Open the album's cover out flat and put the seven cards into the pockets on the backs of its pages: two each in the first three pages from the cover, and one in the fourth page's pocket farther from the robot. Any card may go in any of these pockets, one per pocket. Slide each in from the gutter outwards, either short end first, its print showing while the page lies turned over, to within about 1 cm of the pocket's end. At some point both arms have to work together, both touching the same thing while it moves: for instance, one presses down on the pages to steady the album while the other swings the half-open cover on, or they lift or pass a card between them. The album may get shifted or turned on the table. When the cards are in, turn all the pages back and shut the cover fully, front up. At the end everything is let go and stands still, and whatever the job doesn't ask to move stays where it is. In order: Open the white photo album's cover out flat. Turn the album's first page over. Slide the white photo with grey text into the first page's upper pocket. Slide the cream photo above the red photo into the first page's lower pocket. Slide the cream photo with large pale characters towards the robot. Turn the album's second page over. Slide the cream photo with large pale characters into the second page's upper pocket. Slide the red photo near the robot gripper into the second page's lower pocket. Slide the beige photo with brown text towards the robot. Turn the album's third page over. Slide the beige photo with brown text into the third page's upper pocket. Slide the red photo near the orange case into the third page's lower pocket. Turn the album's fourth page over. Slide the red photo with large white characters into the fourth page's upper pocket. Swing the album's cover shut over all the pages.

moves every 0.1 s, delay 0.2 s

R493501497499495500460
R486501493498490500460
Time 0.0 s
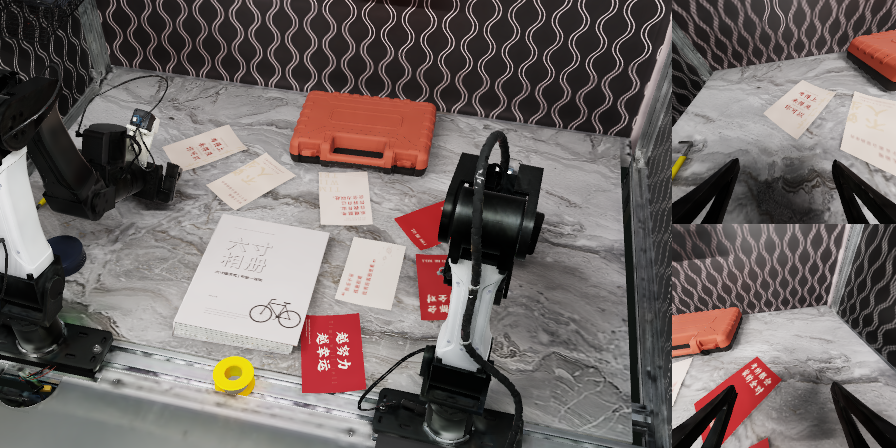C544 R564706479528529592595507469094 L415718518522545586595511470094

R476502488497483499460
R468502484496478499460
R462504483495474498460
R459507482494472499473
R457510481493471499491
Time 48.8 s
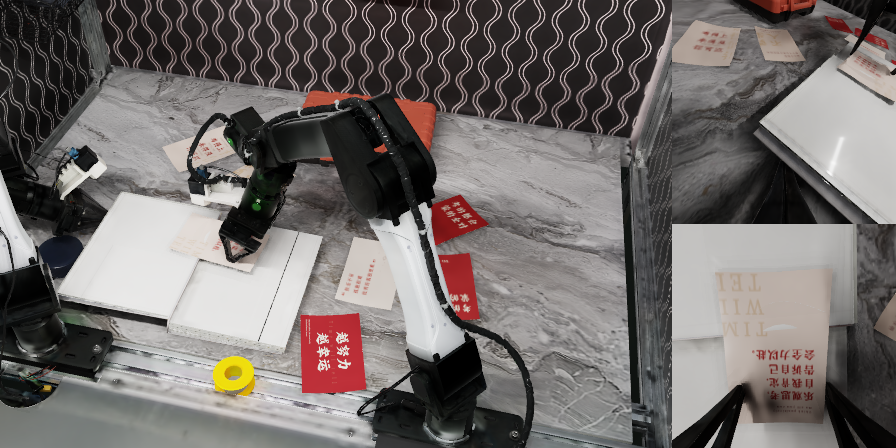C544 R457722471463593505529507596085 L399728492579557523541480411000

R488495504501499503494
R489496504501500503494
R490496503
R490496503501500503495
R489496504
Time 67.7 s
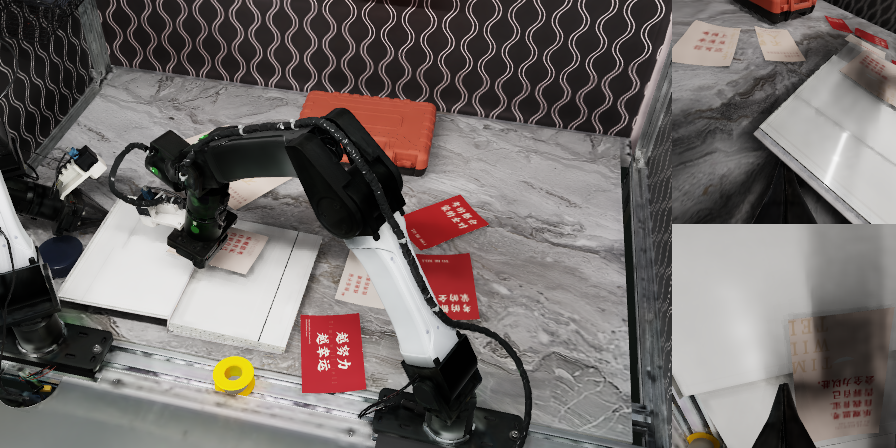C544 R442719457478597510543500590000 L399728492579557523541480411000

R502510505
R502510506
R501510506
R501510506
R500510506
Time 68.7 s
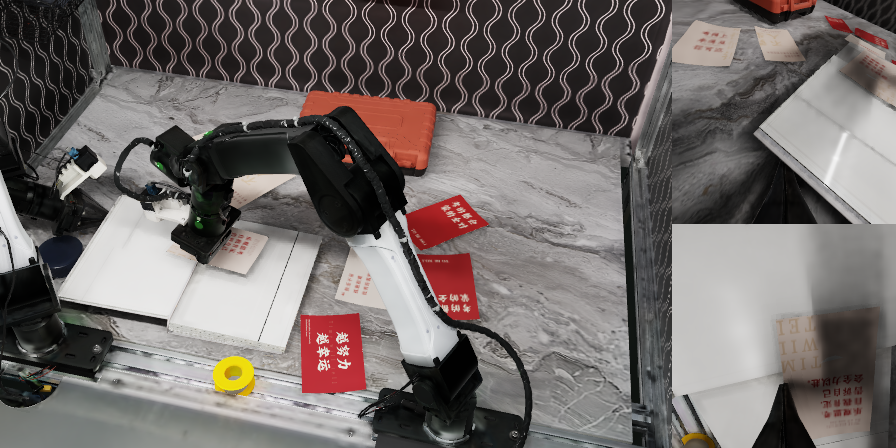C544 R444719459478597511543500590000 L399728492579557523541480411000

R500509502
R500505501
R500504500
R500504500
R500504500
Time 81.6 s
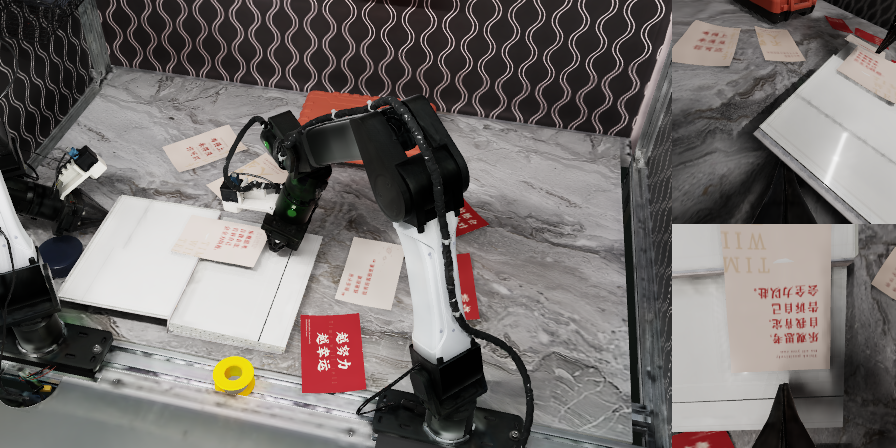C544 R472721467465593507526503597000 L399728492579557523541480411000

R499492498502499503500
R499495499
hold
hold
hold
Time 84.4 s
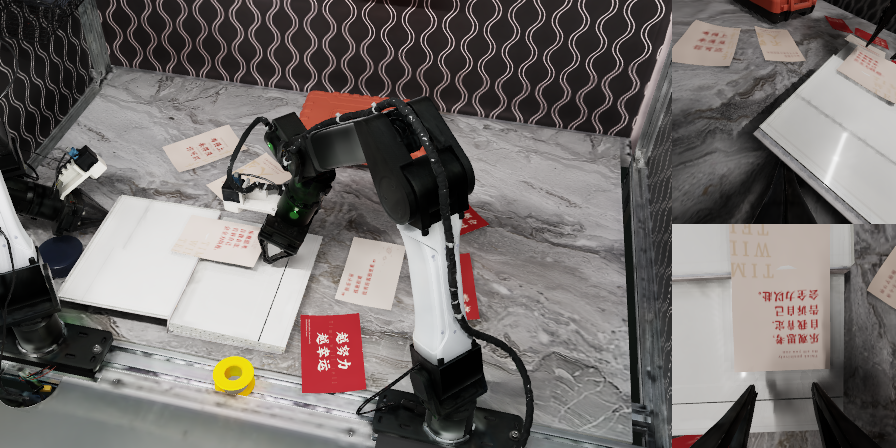C544 R471721467461592509525501597055 L399728492579557523541480411000

R498506500
R498505500
R499505499
R499505499
R499504499
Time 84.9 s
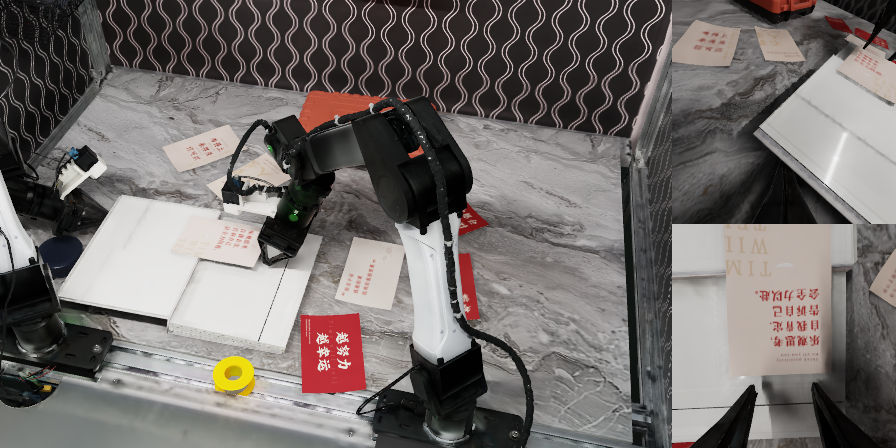C544 R471722467461592509525501597055 L399728492579557523541480411000

R499503499
hold
hold
R497500501
R495500502
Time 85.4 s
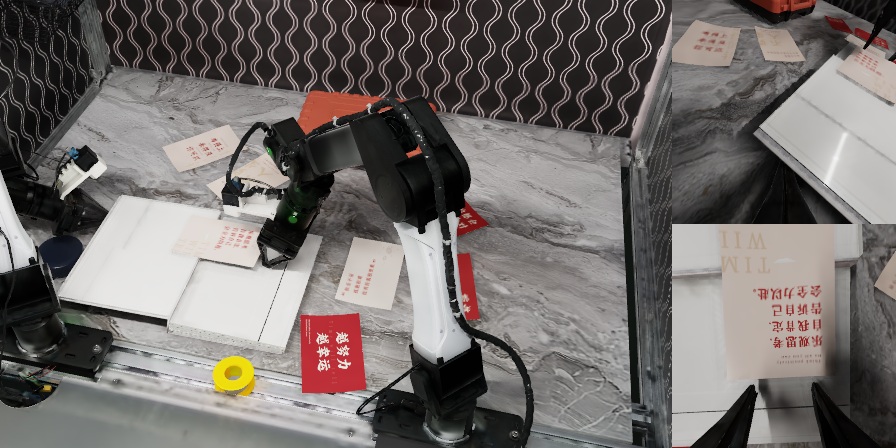C544 R471723467461592508526502597055 L399728492579557523541480411000

R494500503
R492497505
R491495508
R490495508
R491495508
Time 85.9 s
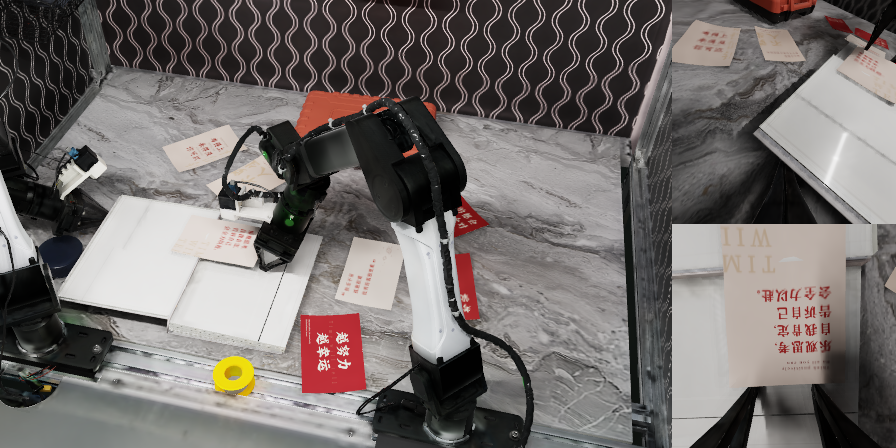C544 R469724467462592507526503597055 L399728492579557523541480411000

R491495507
R491495507
R491495507
R491495506
R492495506
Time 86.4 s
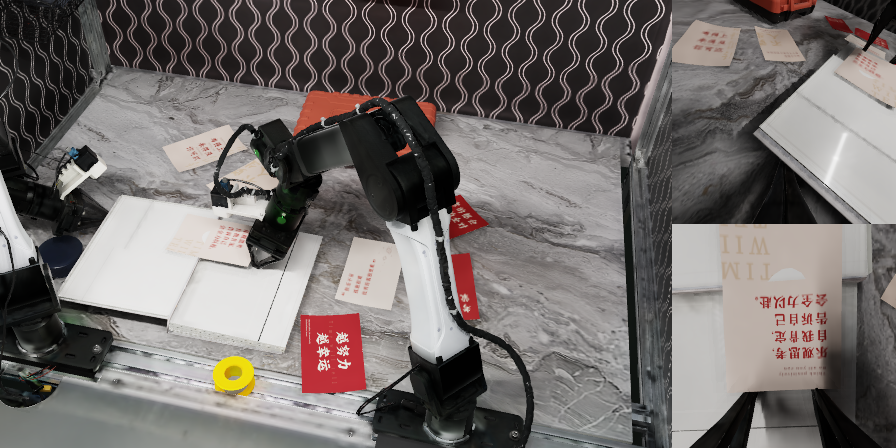C544 R466724468462592508526502597055 L399728492579557523541480411000

R492495505
R492495506
R492495506
R492496506
R500500500
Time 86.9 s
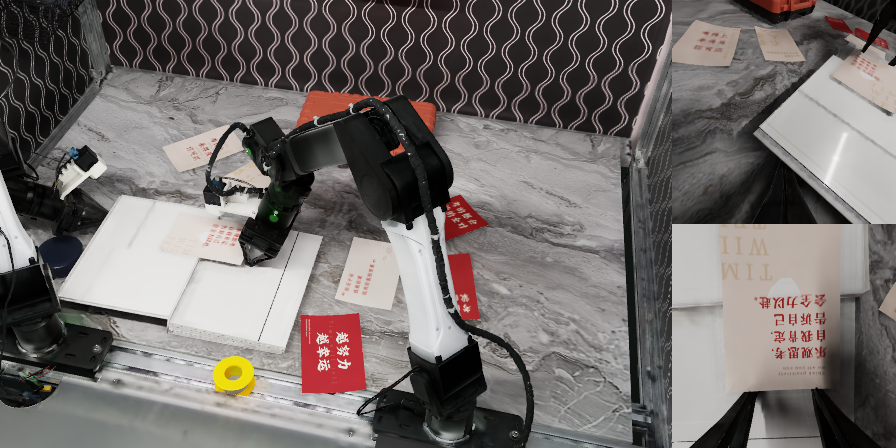C544 R463724469461592508526502597055 L399728492579557523541480411000

R500500500
hold
hold
R499499500
R496498501
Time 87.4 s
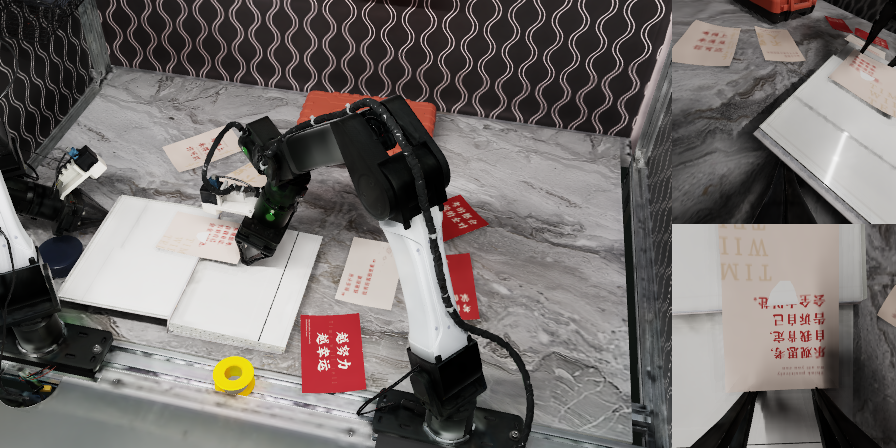C544 R462724469461592508526502597055 L399728492579557523541480411000

R494497502
R492496503
R490495504
R490494505
R490493505
R490493506
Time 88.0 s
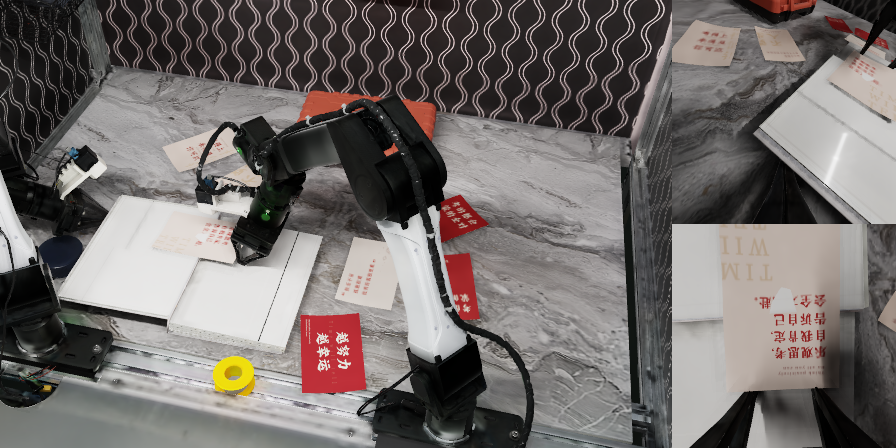C544 R460723470462592508526502597055 L399728492579557523541480411000

R492493506
R492494506
R491495505501499499500
R491495505
R491495505
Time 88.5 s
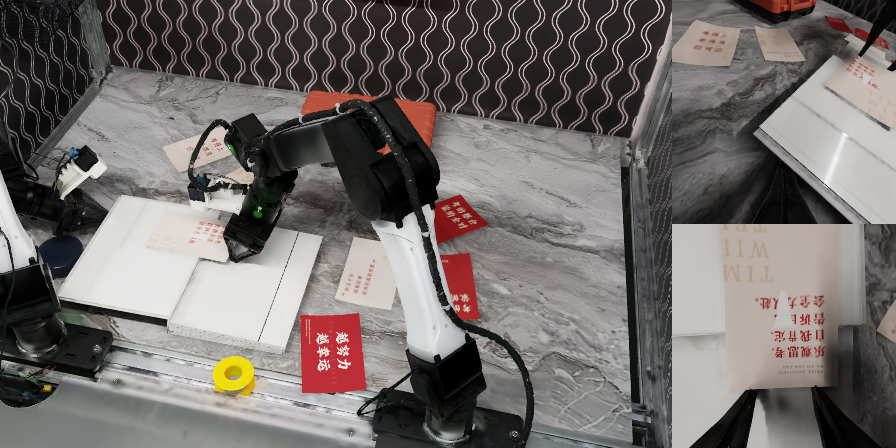C544 R457723470462592508526502597055 L399728492579557523541480411000

R491495506
R492494506
R491495506
R491494506
R492495506
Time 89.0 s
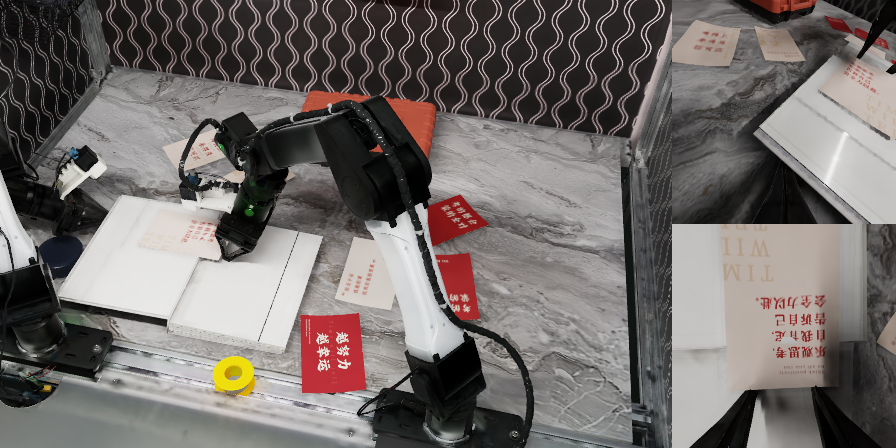C544 R454723471462592508525502597055 L399728492579557523541480411000

R491495506
R491495505
R491495505
R491495505
R491494506
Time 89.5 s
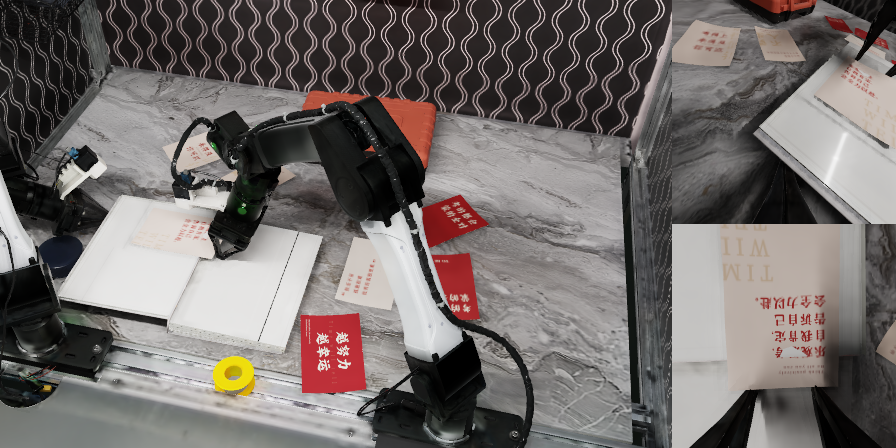C544 R451723472463592508525502597055 L399728492579557523541480411000

R491495506501499500500
R491495506
R491495505
R492495505
R494495504
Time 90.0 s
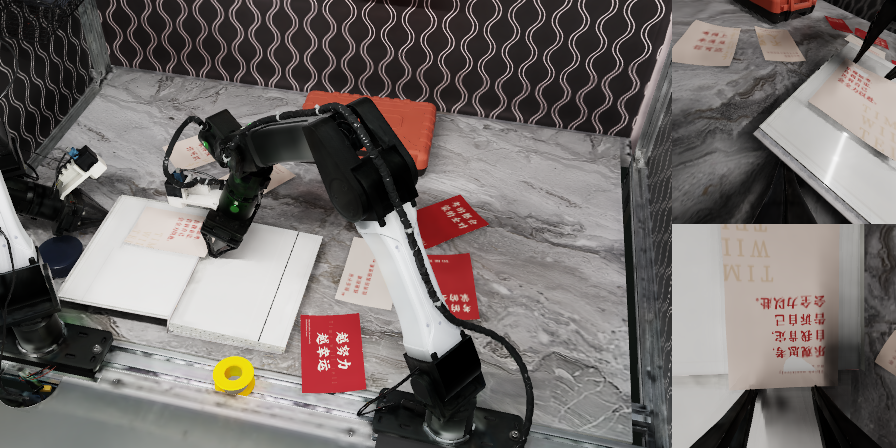C544 R448723473462592508524502597055 L399728492579557523541480411000

R496496504
R498495504
R498495504
R498495504
R498495504
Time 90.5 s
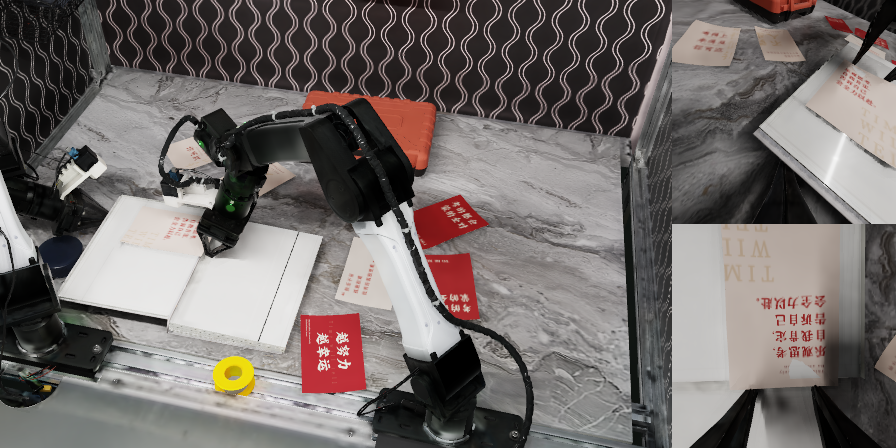C544 R447723473463592507524502597055 L399728492579557523541480411000

R498496503
R499498502
hold
hold
hold
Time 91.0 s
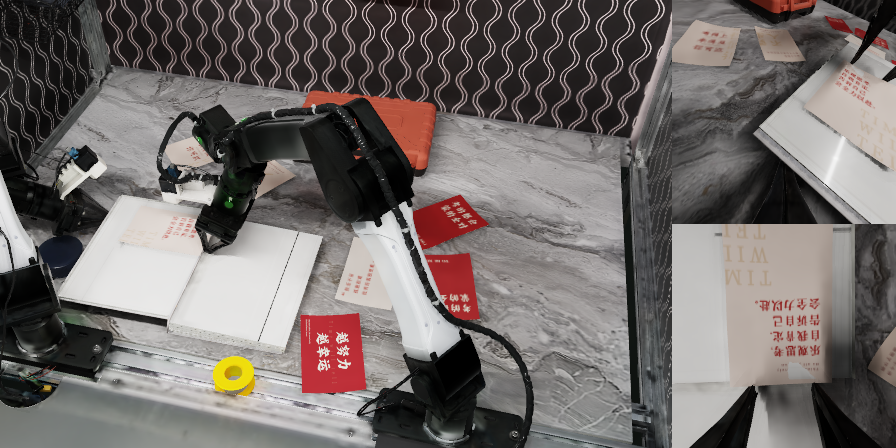C544 R446722474462592508524501597055 L399728492579557523541480411000

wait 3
R500498500
R499497500
R499496500
R498496500
R499497500
hold
R499499499
R497500500
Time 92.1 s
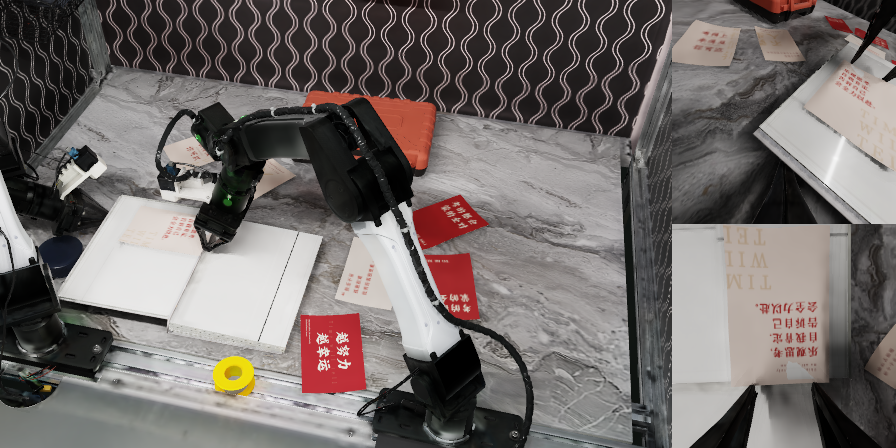C544 R446721474462592508524501597055 L399728492579557523541480411000

R495500500
R494500501
R494501500
R495501500
R495501500
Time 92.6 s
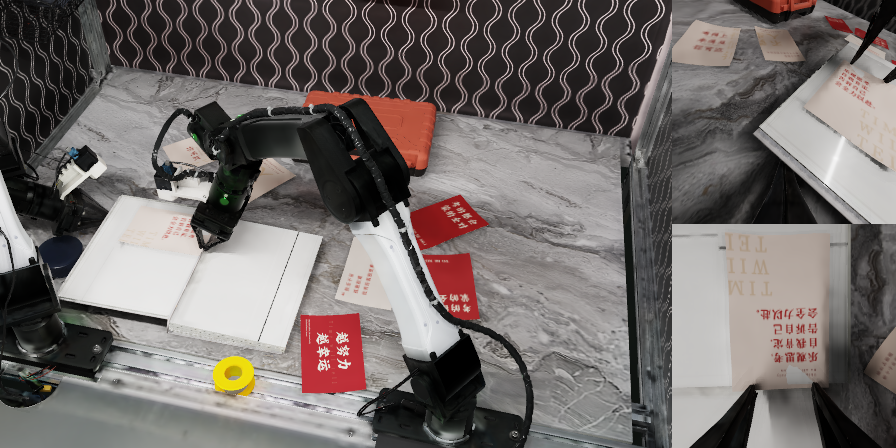C544 R444720475462592509523500597055 L399728492579557523541480411000

R494502500
R494502500
R494502500
R494503500
R494503500
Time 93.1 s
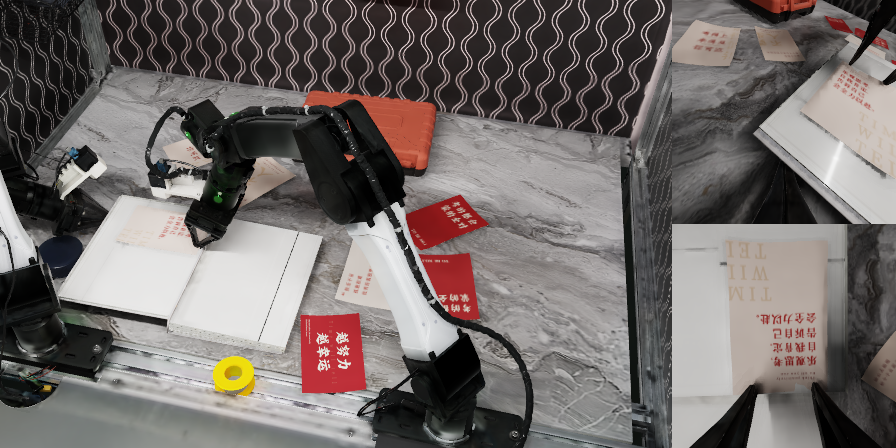C544 R442720476462592509523500597055 L399728492579557523541480411000

R497504499
R499504498
R501504498
R501504498
R501504498
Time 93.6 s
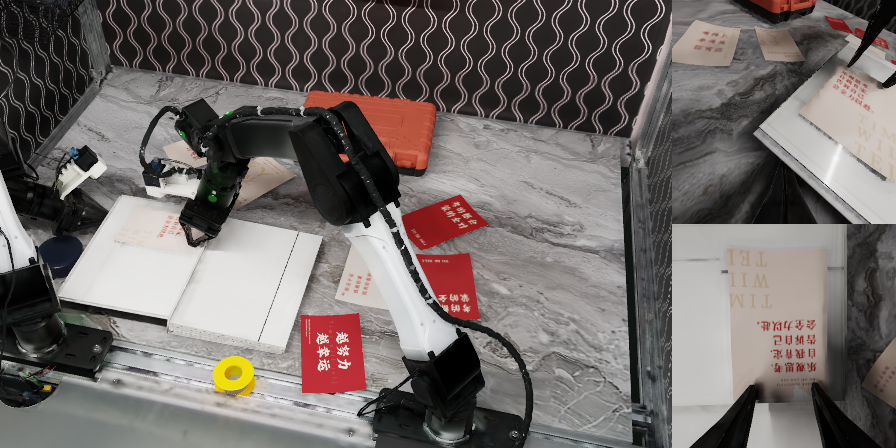C544 R440720476462592509523500597055 L399728492579557523541480411000

R501504498
R501503498
R501503498
R501503498
R501503498
R501503498
R501503498
R501503498
R501503498
R501503499
R501503498
R501503499
R501503499
R501503499
R501502499
R501502499
R501502499
R500502499
R500502499
R500502499
R501498499
R502495499
R505493498498500496500
R507493497498500493500
R508492497498500492500
R511493496497499490500
R514494495497499488500
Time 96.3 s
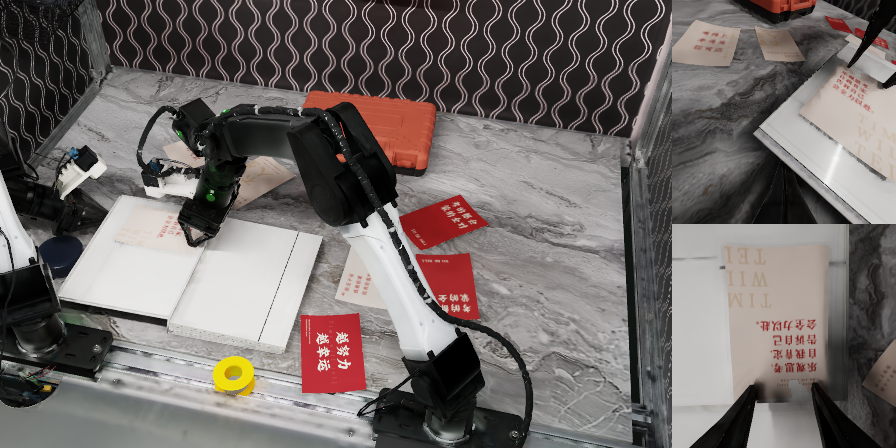C544 R440720476465593508524501597055 L399728492579557523541480411000

R516494496497499486500
R516494496498500488500
R514494496498500491500
R513494497499500494500
R510494499499500496500
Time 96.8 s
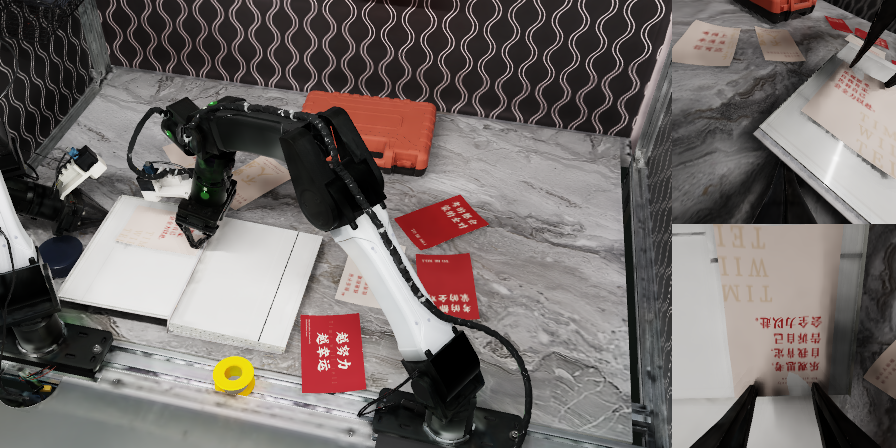C544 R442720475476597505523501597055 L399728492579557523541480411000

R508493500
R507493500
R505494501
R501493504
R498492506502500503500
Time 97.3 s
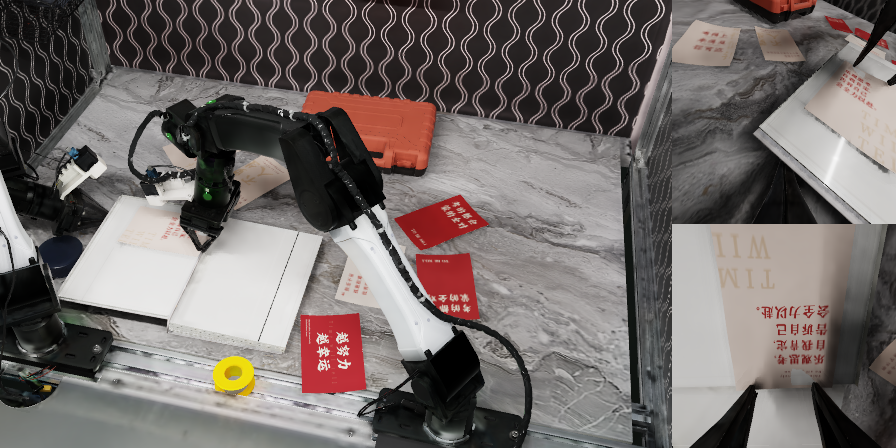C544 R445720473482598502523502597055 L399728492579557523541480411000

R496492506503500503500
R494493506503500504500
R494493506503500504500
R495493505503500503500
R496493504502500503500
R497494503
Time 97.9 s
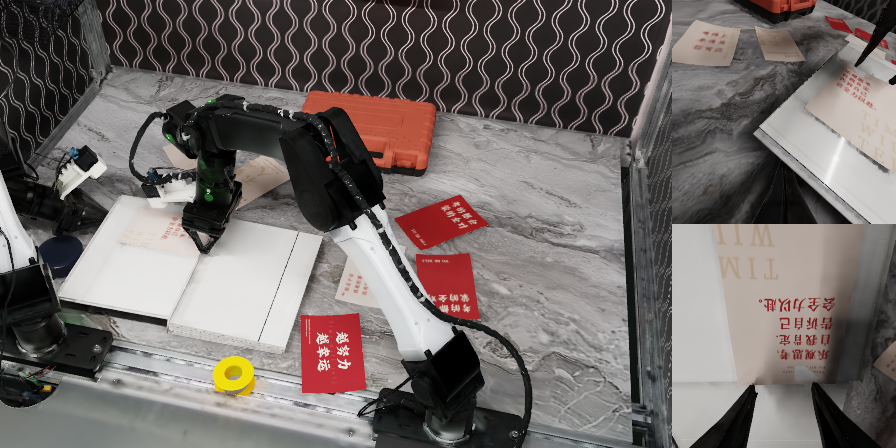C544 R445720473482598502523502597055 L399728492579557523541480411000

R498494502
R499494501
R499495500
R499495500
R499495500
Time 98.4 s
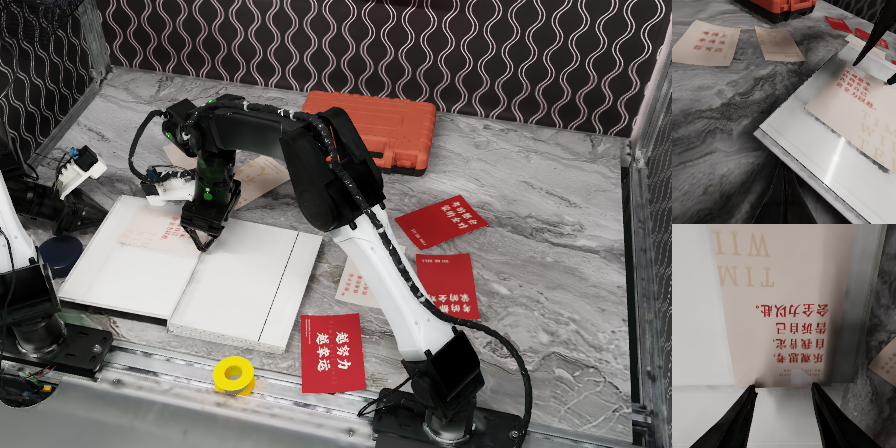C544 R444720474481598503523502597055 L399728492579557523541480411000

R499495500
R500496499
R500497499
R500497499
hold
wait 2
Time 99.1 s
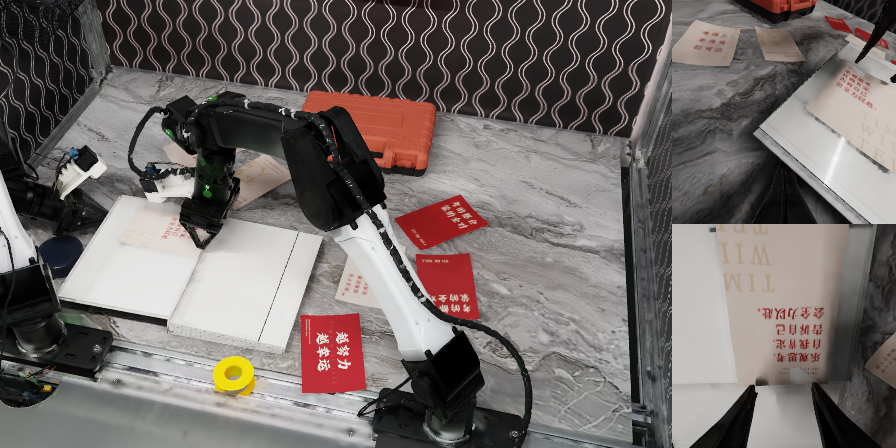C544 R444719474479598503523501597055 L399728492579557523541480411000

hold
R504501499500500498500
R507501499499500497500
R509501498499500496500
R511501498499500495500
R511503499500500495500
R510505500500500495500
R508507500500500496500
R508509500500500496500
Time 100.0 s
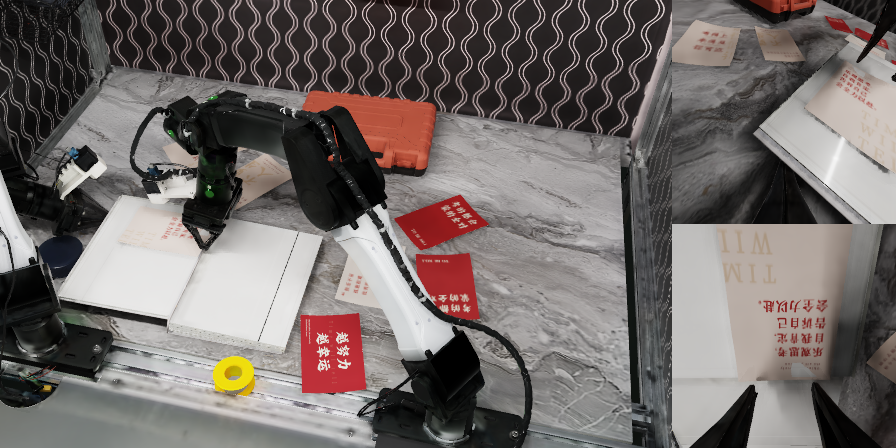C544 R445719473481598502523502597055 L399728492579557523541480411000

R507511499500500497500
R507514499500500497500
R507512500500500497500
R505508501
R504505502
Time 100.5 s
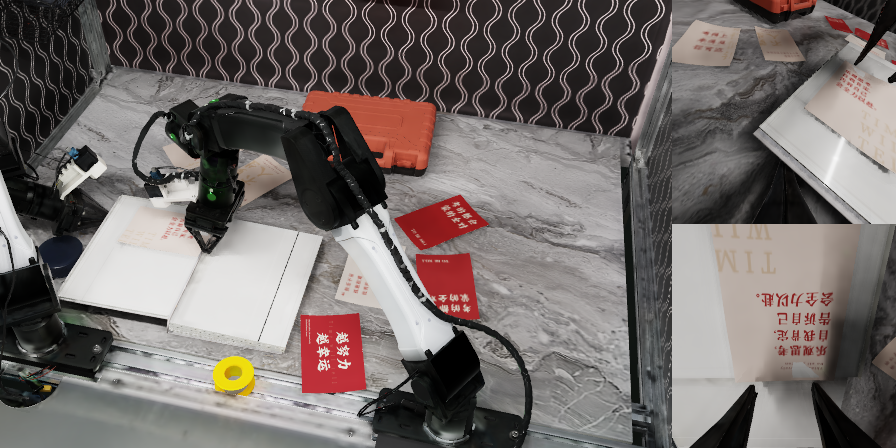C544 R447721472483599501522503597055 L399728492579557523541480411000

R504505501
R505506501
R505506501
R504505500
R503504500
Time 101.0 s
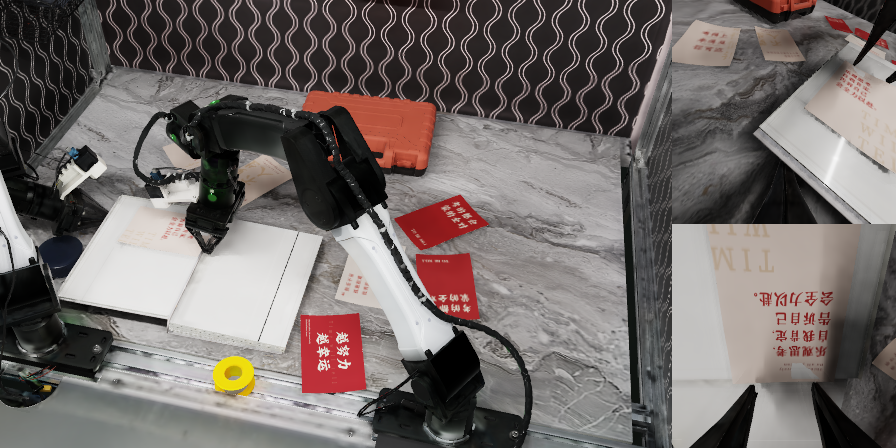C544 R446721473483598502522502597055 L399728492579557523541480411000

R502503500
R502503499
R501503499
R500502499
hold
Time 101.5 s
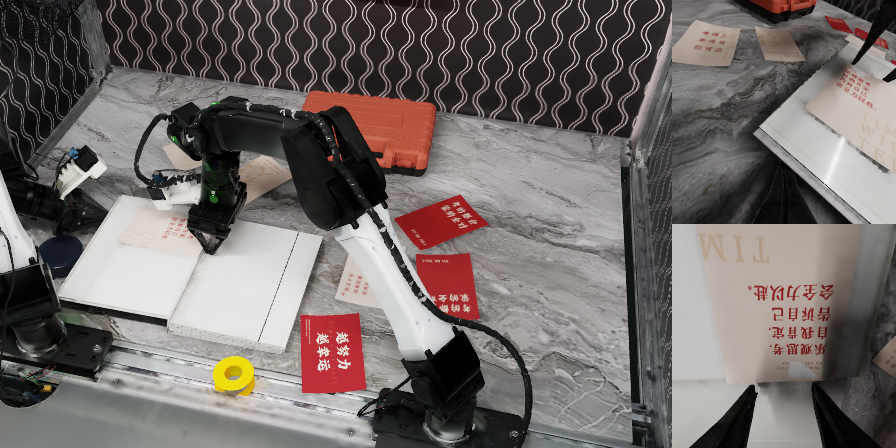C544 R447722473484599502523501597055 L399728492579557523541480411000

hold
R497500501
R496500501
R494499502
R492500502
R492501502
R494506500
R496510499498501497500
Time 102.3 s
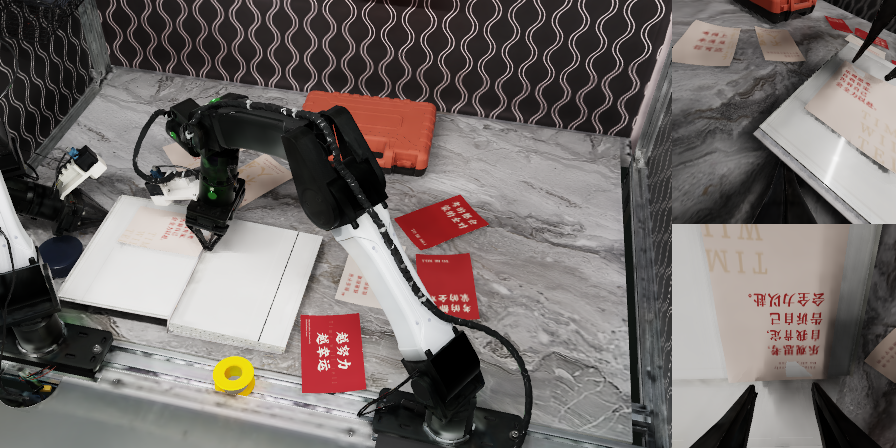C544 R446719475482598505523500597055 L399728492579557523541480411000

R497512497497501497500
R497511496497500497500
R497510496497500498500
R496509496497500498500
R496509496497500498500
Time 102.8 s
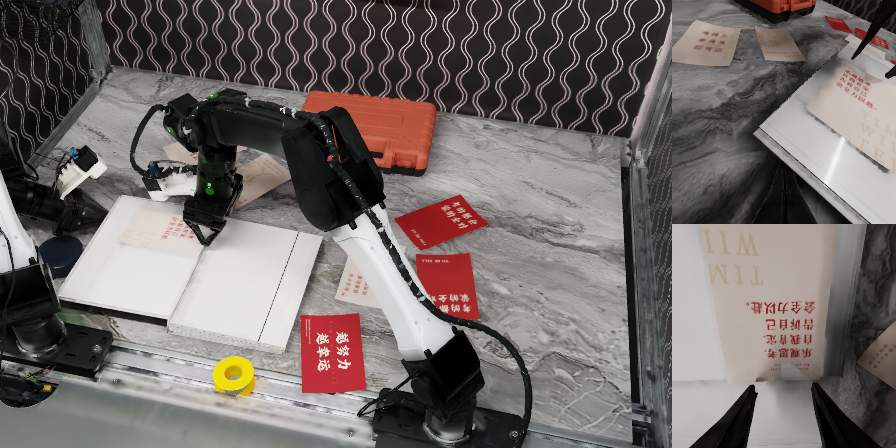C544 R445718476483598505523499597055 L399728492579557523541480411000

R496509496498500498500
R496509496497500498500
R496510495497500498500
R496510495497500498500
R497511495497500498500
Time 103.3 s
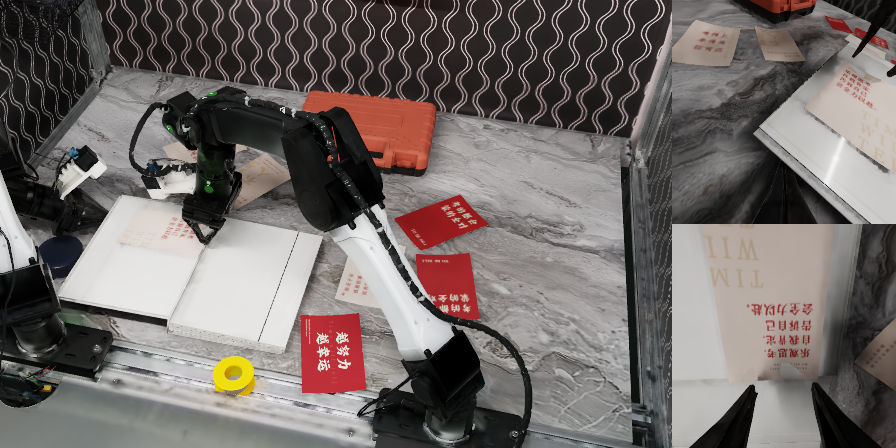C544 R445718476482598505523499597055 L399728492579557523541480411000

R497511495497500498500
R496511495498500498500
R497510495
R498507496
R500502499
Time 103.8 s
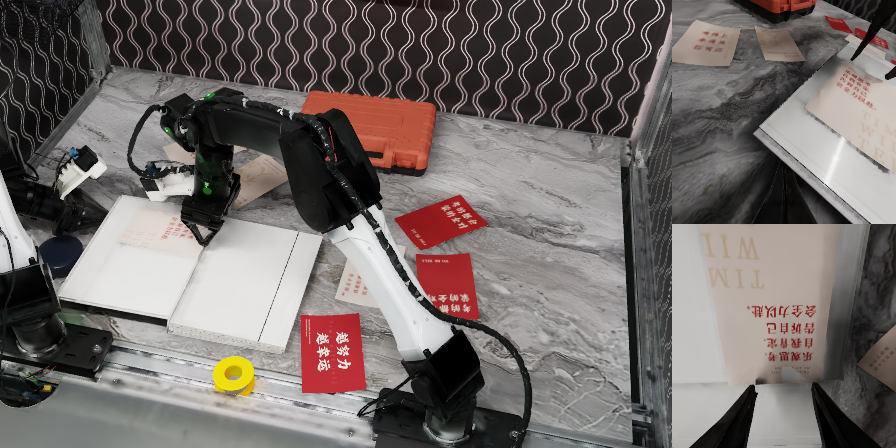C544 R444720475484599503522500598055 L399728492579557523541480411000

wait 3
R501501501
R501502501
R501502501
R501503500
R501502500
R501503500
R501502501
R501502501
R501502501
R501502500
R501503500
R501502500
R502502500
R502502499
R502502499
R500502499
R499502499
R498502499
R497502501
R495502502
R494502502
R494502502
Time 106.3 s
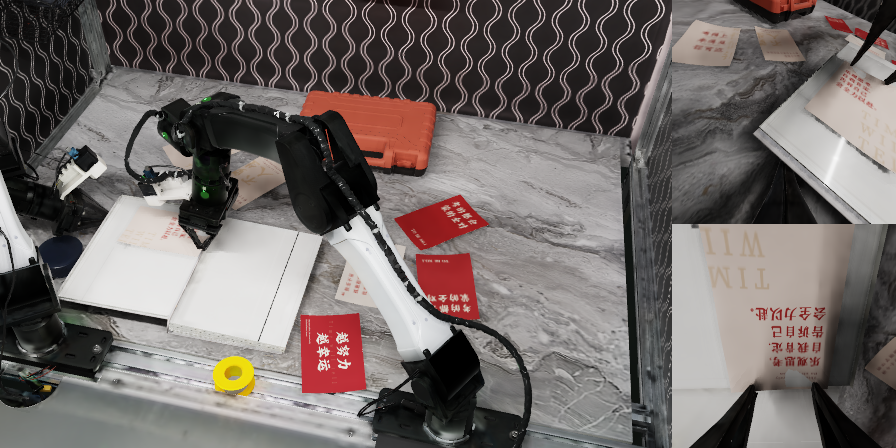C544 R444720475484599503523501597055 L399728492579557523541480411000

R494502500
R493502500
R493502500
R493502499
R494502498
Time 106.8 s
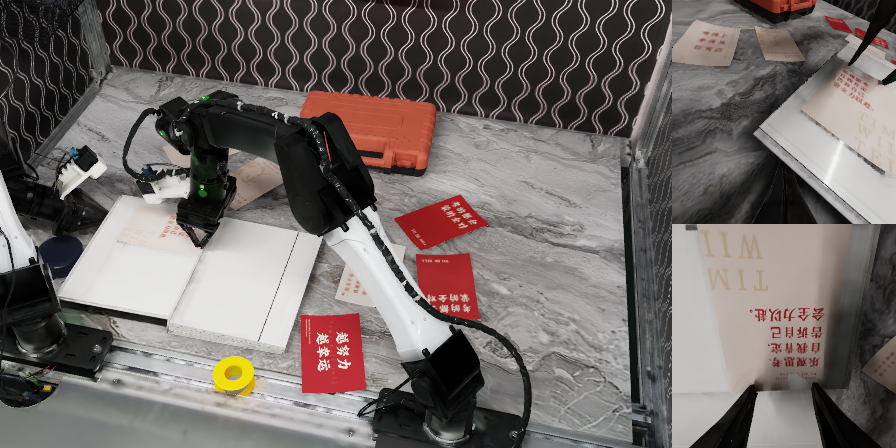C544 R443720476484599503523500597055 L399728492579557523541480411000

R495502498
R495502498
R494502498
R495502498
R496502498
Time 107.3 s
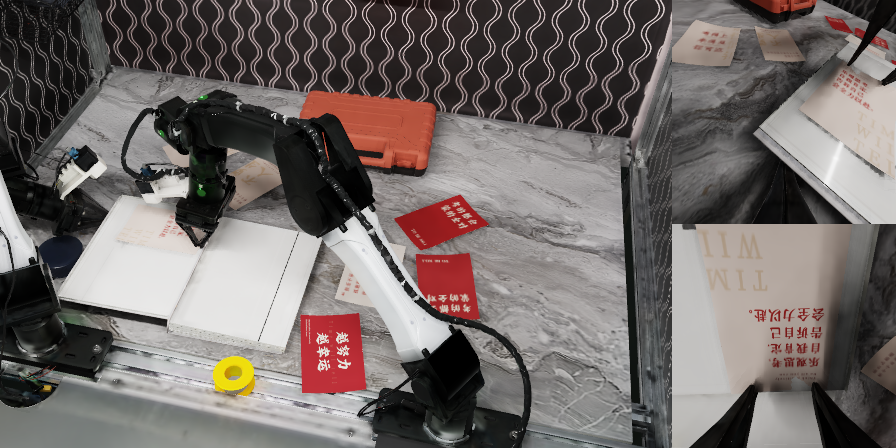C544 R442720476484599504523500597055 L399728492579557523541480411000

R498502498
R499502498
R499502498
R499502498
R500502498
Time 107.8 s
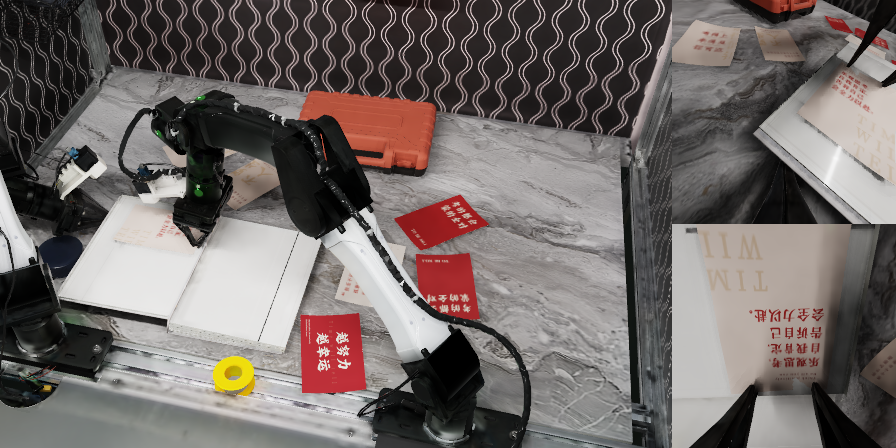C544 R441720476484599504523500597056 L399728492579557523541480411000

R498502498
R497502499
R496502499
R496502499
R497502500
R497502500
R498502500
R499502499
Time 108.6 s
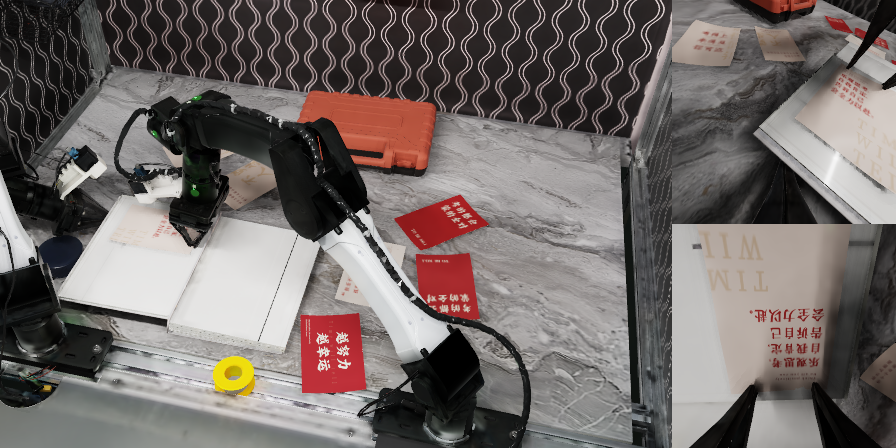C544 R440720476484599504522500597055 L399728492579557523541480411000

R500502499
R500502499
R499502499
R499502499
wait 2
R498502500
R497502500
R495501500
R495502500
R495502500
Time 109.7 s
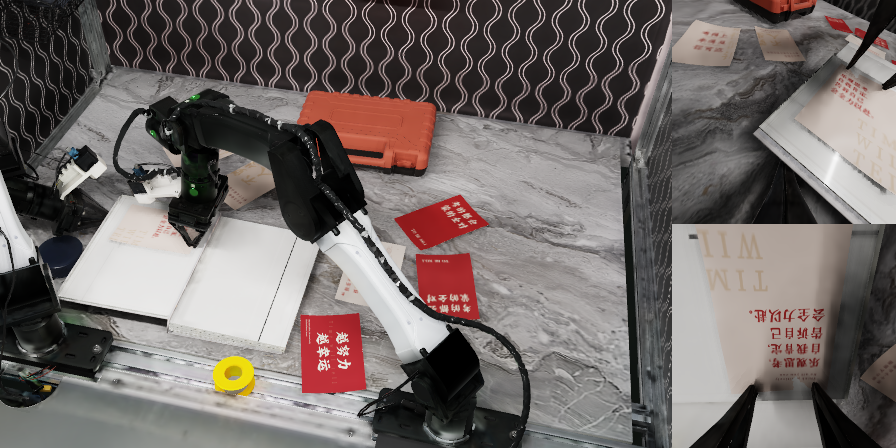C544 R440720476485599503523500597056 L399728492579557523541480411000

R495502500
R495501500
R495502500
R495501500
R495501500
R495502500
R495502500
R496500500
R497499500
R498498500
R500497500
R501495500
R502494500
R502494500
R502494500
R505495499
R507495498
R508495498
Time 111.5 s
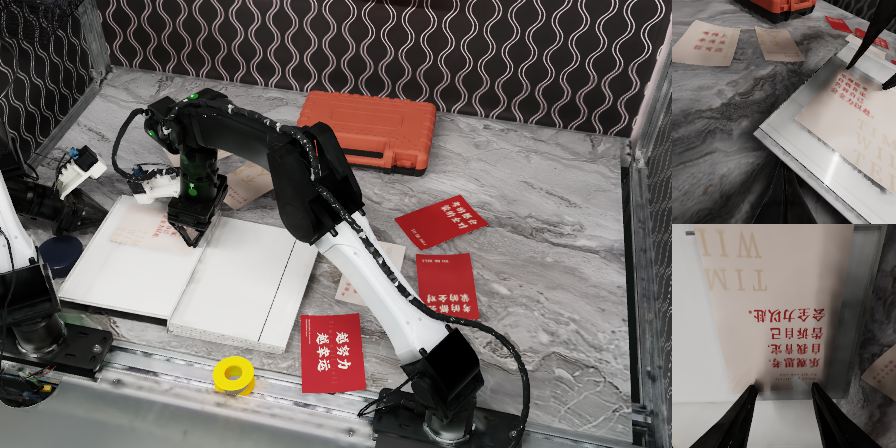C544 R440720476486599503523500597056 L399728492579557523541480411000

R509495498
R512495497
R513495497
R512495498
R512495497
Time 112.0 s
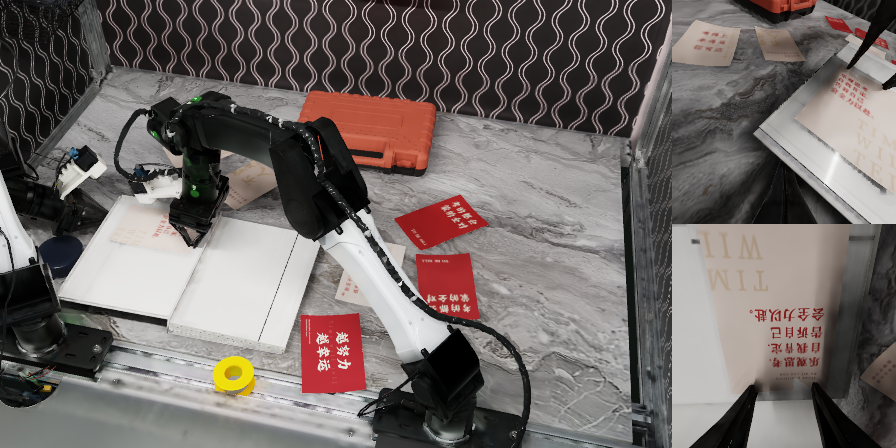C544 R440720476483598505523499597056 L399728492579557523541480411000

R512495497498500498500
R512495497498500498500
R512495497498500498500
R512495497498500498500
R512495497498500498500
R512495497498500498500
R514495497498500498500
R515495497498500498500
R517495496498500498500
R518496496498500498500
R519496495498500497500
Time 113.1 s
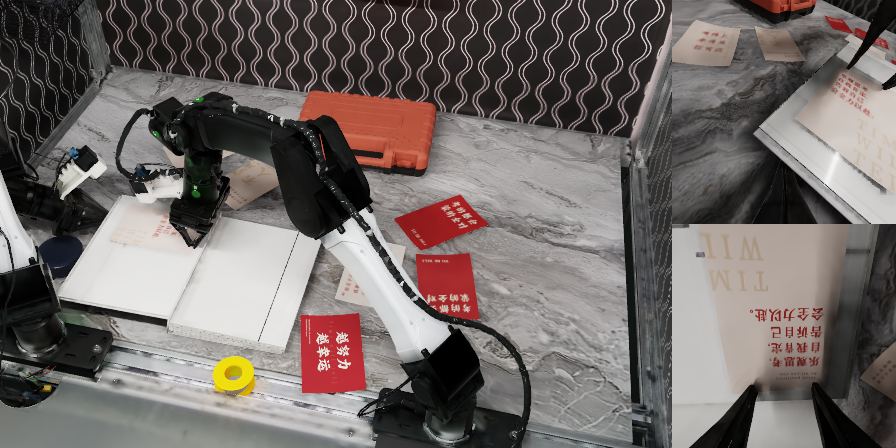C544 R440720476482598505523499597056 L399728492579557523541480411000

R520496495497500496500
R522496495497500496500
R523496494497500496500
R521496493497499496500
R520496494497499495500
